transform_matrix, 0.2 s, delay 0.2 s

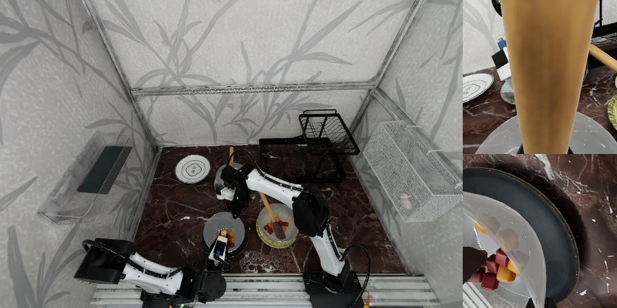R 241 43 91, -25 23 -94, 72 -60 -35, 6. L 134 90 155, 96 -28 -5, -29 -94 -16, 17. Camera -132 36 904, 67 1 -75, -3 -100 -4
right matrix: 0.643 0.722 -0.254 0.241 0.765 -0.599 0.234 0.043 0.017 -0.345 -0.938 0.091; gripper: 0.006
left matrix: 0.006 -0.288 0.958 0.134 -0.170 -0.944 -0.282 0.090 0.985 -0.161 -0.054 0.155; gripper: 0.017

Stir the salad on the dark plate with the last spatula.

right gripper: 0.002
left matrix: 0.080 -0.159 0.984 0.155 0.145 -0.975 -0.169 0.077 0.986 0.156 -0.055 0.150; gripper: 0.000
